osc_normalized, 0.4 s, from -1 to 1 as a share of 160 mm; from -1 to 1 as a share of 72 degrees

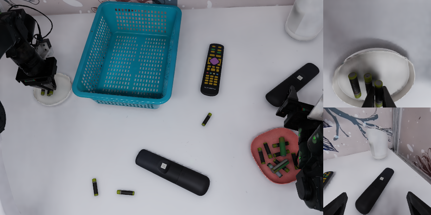R 365 -343 127, 96 -23 -16, -25 -96 -10, 87. L 452 353 26, -3 -11 -99, 9 -99 10, 9. Camera 10 -15 724, 47 4 -88, 3 -100 -3

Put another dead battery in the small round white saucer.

[0.000, 0.000, 0.000, 0.000, 0.000, 0.000, -1.00, -0.001, -0.003, 0.003, 0.000, 0.000, 0.000, 1.00]
